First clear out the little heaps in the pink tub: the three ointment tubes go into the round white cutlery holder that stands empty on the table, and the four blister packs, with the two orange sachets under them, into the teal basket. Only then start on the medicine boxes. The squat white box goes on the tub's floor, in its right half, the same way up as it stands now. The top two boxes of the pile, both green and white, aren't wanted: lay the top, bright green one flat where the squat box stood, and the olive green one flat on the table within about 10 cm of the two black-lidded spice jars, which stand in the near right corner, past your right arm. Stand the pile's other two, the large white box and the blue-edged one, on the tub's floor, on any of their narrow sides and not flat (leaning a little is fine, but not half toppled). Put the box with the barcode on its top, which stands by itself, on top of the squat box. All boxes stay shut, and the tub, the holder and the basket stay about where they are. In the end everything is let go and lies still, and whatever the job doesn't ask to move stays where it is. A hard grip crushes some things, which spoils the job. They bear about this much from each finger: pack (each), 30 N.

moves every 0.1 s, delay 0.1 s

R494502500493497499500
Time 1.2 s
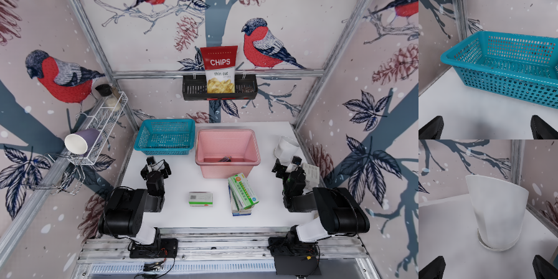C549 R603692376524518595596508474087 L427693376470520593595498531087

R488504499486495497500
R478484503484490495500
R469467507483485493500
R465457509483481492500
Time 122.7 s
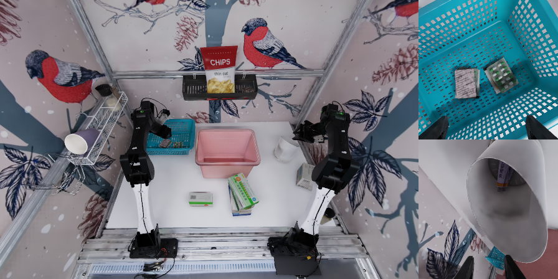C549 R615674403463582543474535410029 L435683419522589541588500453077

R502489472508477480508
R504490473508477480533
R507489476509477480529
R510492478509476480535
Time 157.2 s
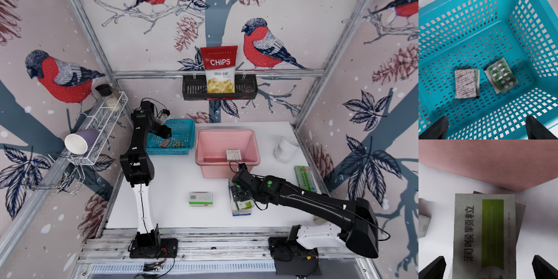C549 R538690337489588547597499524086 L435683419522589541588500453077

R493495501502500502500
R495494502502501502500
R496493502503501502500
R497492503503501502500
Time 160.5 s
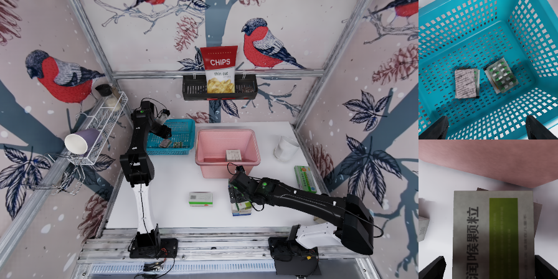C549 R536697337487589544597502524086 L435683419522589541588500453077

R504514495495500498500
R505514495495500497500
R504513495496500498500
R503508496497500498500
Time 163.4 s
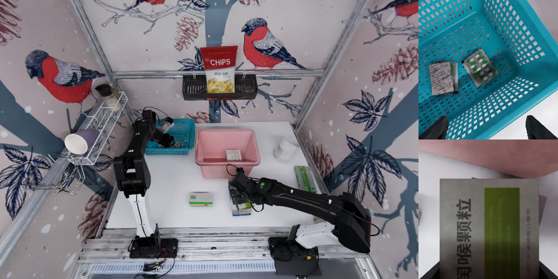C549 R537700336490591540597500523074 L443686407530586541583497445077

R499500500500500501492 L531486475514513494500
R501494498500500500492 L531488474513513494500
R503487497501500499495 L532486474513514494500
R501480497502500500506 L532485473513514494495
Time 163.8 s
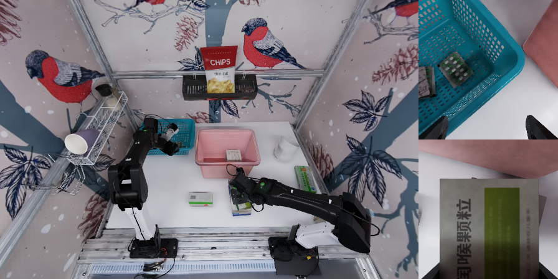C549 R537700336490591540597500523072 L451686395539581544577497436077

R499473500504501502500 L531485471512515494495
R507473500506503505500 L530486469511515494492
R518476498508506507500 L530487468511515494494
R532484498508508506500 L529489466510515494500
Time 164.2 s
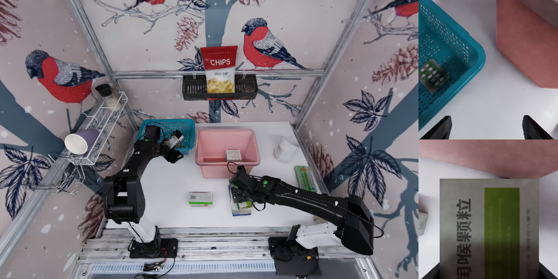C549 R538694335488590542598503522072 L459684384549576544569498427069

R542493499507510504500 L529490465509516494500
R547501502505511502500 L528490465508516494500
R545504503503510501500 L527491464507517495500
R543505503502508500500 L527493462506517496500
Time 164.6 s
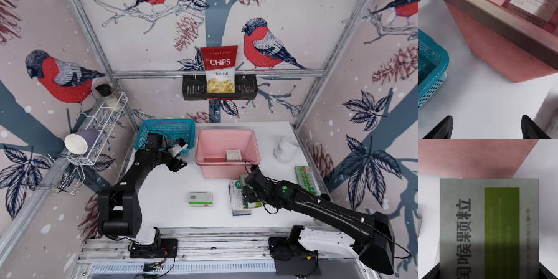C549 R550691335487586549599508512072 L467684373558571540559498419067

R541506502501507500500 L526494461505517496500
R540507500499506499500 L525498459504518497500
R539509499498506499500 L524501458502518498500
R538509498498506499500 L525505458501518499500
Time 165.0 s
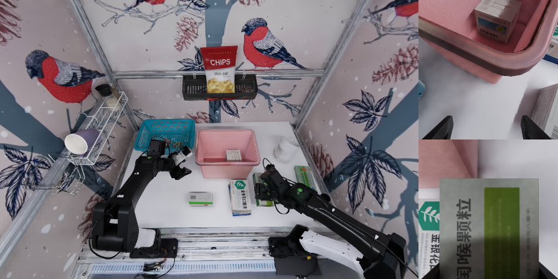C549 R565692337493586551600509498072 L474682361565568534546501411067

R537511497497506499500 L525508458500518499500
R537511496497506499500 L525511460500517500500
R536511496497506498500 L524514461499517501500
R536511495497506498500 L525516463499517503500
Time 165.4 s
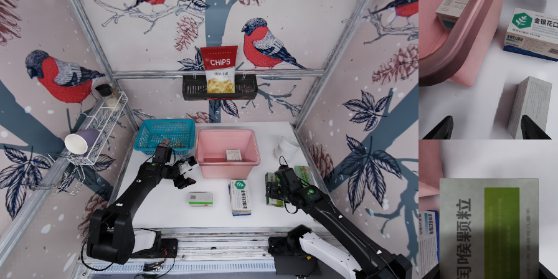C549 R579694337501587550598508483072 L481686350569569523530502405067

R535511494497506498500 L524518464499517504500
R535511494497506498500 L521520467499516505500
R534512493497506498500 L517521470499515505500
R534513493497507498500 L512519478500512505500
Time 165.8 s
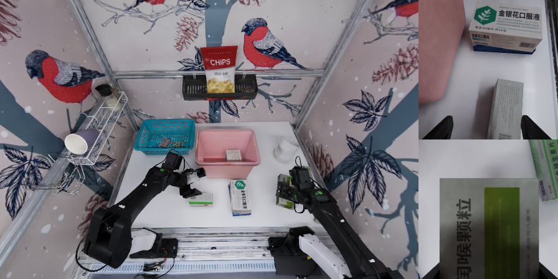C549 R594697336510588546595505468072 L490691339570571509512500401067

R534514493498508498500 L509517483500510505500
R533517494499509498500 L506516489499508504500
R532519496500510498500 L505515492499507504500
R524524497500508499500 L503513494499506503500
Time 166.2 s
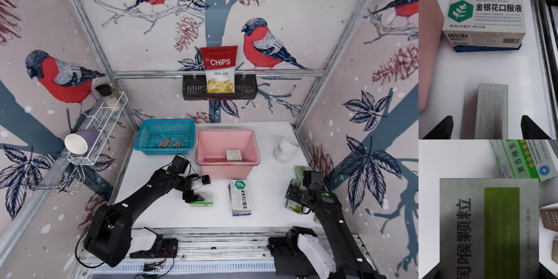C549 R607701331519590539588501453072 L493695333567574502503500400067

R517524499501505499500 L502510494500505502500
R509520502502502500500 L501507496500503502500
R503517504503500500500 L501506496
R500514505504498499500 L500506497
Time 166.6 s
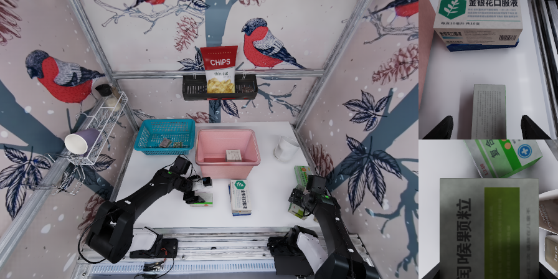C549 R612710328522592533584499445072 L494696333566575499499499400067

R499512505505498499500 L500505497
R499511504504498499500 L500505497
R499508504504498499500 L500505497
R499507505505498499500 L500505497
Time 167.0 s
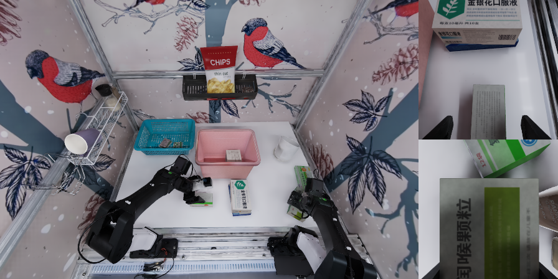C549 R612714327523592533583499445072 L494697332566575499499500400067

R499506504504498500500 L500504498
R498506503503498500500
R498506503503498500500
R498507502503498500500
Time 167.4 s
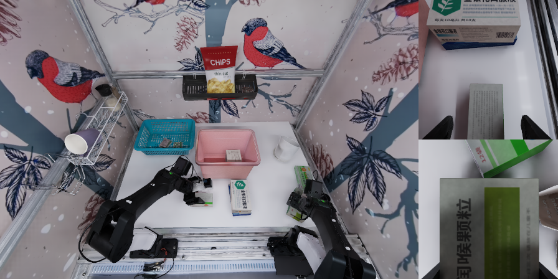C549 R612716327523591534583500445072 L494698332565576498498499400067

R498505502502498500500
R498502503503498500500
R499500505503498500500
R499500505503498500500
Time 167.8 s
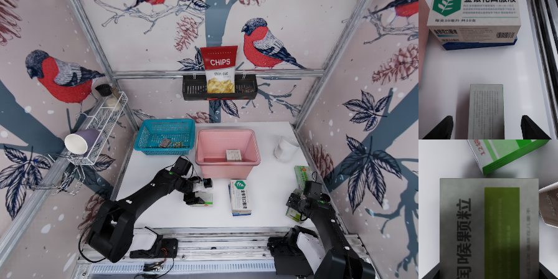C549 R612717326522592533583500445072 L494698332565576498498499400067

R499500504503498500500
R499500504503498500500
R499501503502498499500
R499501502
hold
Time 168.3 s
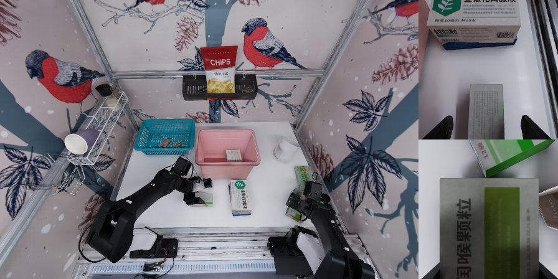C549 R612717327522591535584501446072 L494698332565576498498499400067

hold
hold
hold
hold
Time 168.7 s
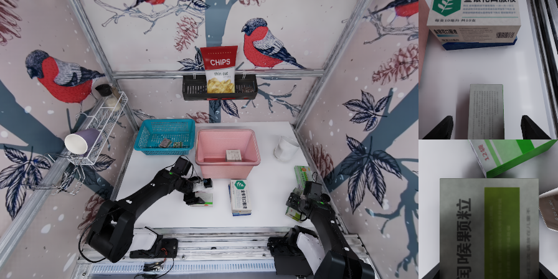C549 R612717327522591536584501446072 L494698332565576498498499400067

R500500500500500500515 L501507503501501499500
R500500500500500500515 L502514505503501498500
R500500500500500500509 L502521505502501499500
L501521505
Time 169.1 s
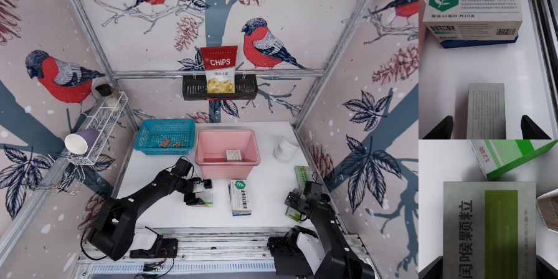C549 R612717328522590536584501446086 L494701332565576498497499400067

R500494498497501501500 L502516506503501498500
R501487498494501501500 L501513505503501498500
R502478500494502501500 L501510504502501498500
R503471503494502501500 L500508502501500499500
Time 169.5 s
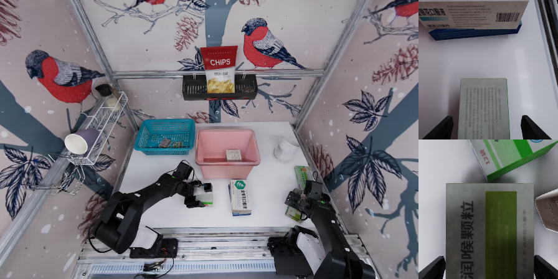C549 R612715328522591536584500446086 L494708331565576497496499400067

R490473497496505509500 L501504502
R477475492497508517500 L501500502
R463479487499510524500 L500499503500500499495
R455480487500511528500 L500499502500500499495
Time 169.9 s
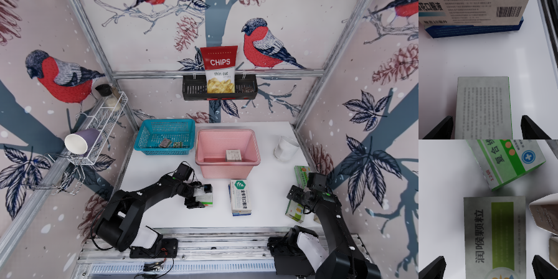C549 R610706330518592534582505444086 L494710331565576497496499400066

R451486486499512531495 L500499502500500499492
R450489487498512532495 L500498502500500499492
R450493487496512532492 L501498502500500499492
R450494489495511532492 L501498501500500499492
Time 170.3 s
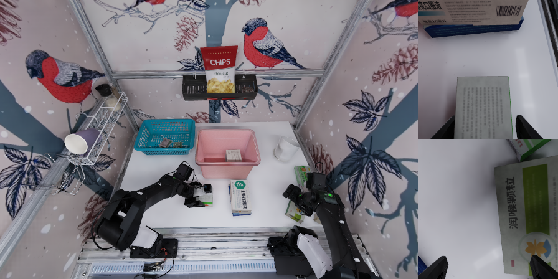C549 R597702328496593536574527438080 L494710331565576497496499400055

R451495490493511532492 L501498501500500499492
R451496491491511531492 L501497502500500499492
R451499492490511531492 L500491499499500499492
R451501494489511530492 L499485496497500500492
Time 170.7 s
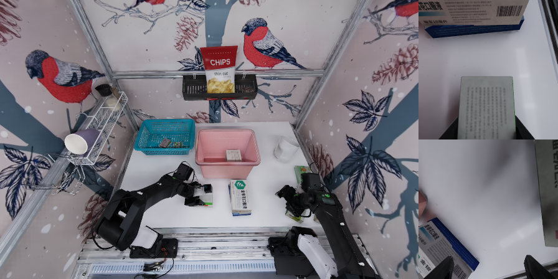C549 R583701326473590534559543432068 L494710331565576497496500400044

R453505496488510529492 L499475495497499500492
R455506499489509528492 L500467496498499499492
R463507500489508524492 L501456498498495499492
R470506500491506520492 L502451499497492500495
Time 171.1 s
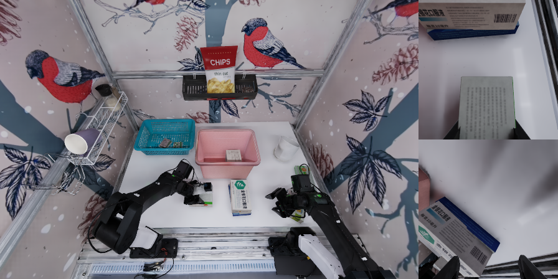C549 R570704325453584528543549424056 L493705331564577496496497400039

R477503501493505515492 L502454499495490500495
R481502500494504512492 L502456500495489501506
R485502499494503510492 L503458499495489502500
R487503498494502509492 L504456500497489502500
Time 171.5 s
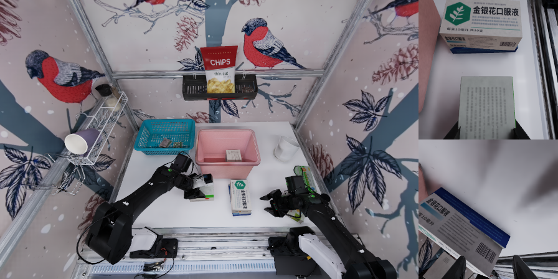C549 R563706325444579525534550420044 L495691333566576499504496400039

R489503497494502508492 L505452503498488502500
R490503496495501507492 L505451505499487501500
R491502496495501506492 L505452506499487501500
R492502496495501505492 L506454508499487501500
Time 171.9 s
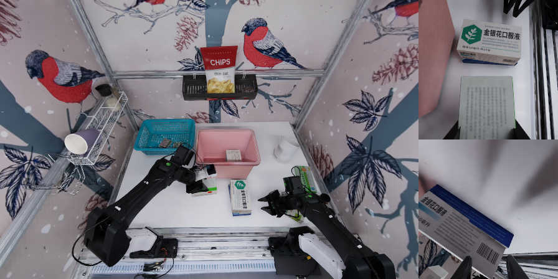C549 R561707324440576523530549418032 L498677335565576504512495401039

R493502496496501504492 L507455509499486501500
R494503495495501504492 L508457512499485501500
R496502495496500503492 L509461516499485501500
R497501496496500503492 L510464519499484501500
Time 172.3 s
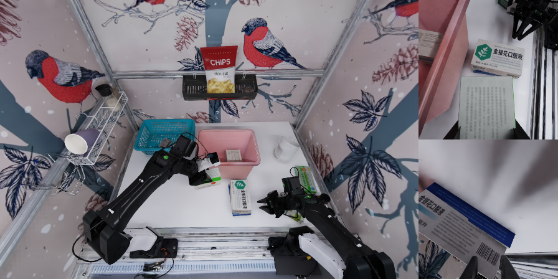C549 R559708324439576523529548417019 L501662339566575512522496403039

R497500496496500503492 L511464522500484501500
R497500496497500503493 L508474516500487501500
R497500496497500502495 L509476521501486500500
R498500497497500502495 L510477526501484500500
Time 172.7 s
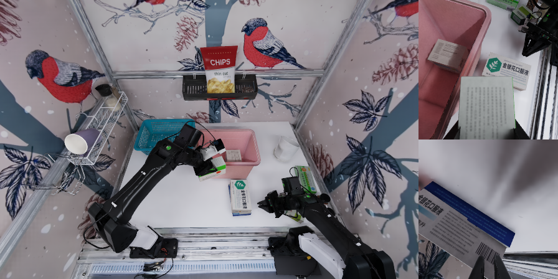C549 R559708324438575522529548417007 L505652345564574519533496406039

R499501497497500501495 L509480523502487500500
R499501498 L510481528503485499500
L511483531503483499500
L515483539504481499500
